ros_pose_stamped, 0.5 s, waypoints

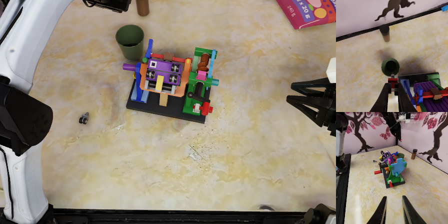R 249 -231 235, 44 85 -30, 89 -46 0, 29. L 492 130 232, 50 -16 -85, -31 -95 -1, 16. Camera -2 12 712, 41 1 -91, 1 -100 -1
right_pose: {position: {x: 0.2491, y: -0.2313, z: 0.2355}, orientation: {x: -0.689, y: -0.418, z: -0.505, w: 0.308}}
right_gripper: {position: 0.0286}
left_pose: {position: {x: 0.4924, y: 0.1299, z: 0.2322}, orientation: {x: 0.950, y: -0.153, z: 0.269, w: 0.041}}
left_gripper: {position: 0.0164}

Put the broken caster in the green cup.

right_pose: {position: {x: 0.2489, y: -0.2312, z: 0.2354}, orientation: {x: -0.689, y: -0.418, z: -0.505, w: 0.309}}
right_gripper: {position: 0.0295}
left_pose: {position: {x: 0.5128, y: 0.1336, z: 0.1570}, orientation: {x: 0.958, y: -0.156, z: 0.239, w: 0.037}}
left_gripper: {position: 0.0000}
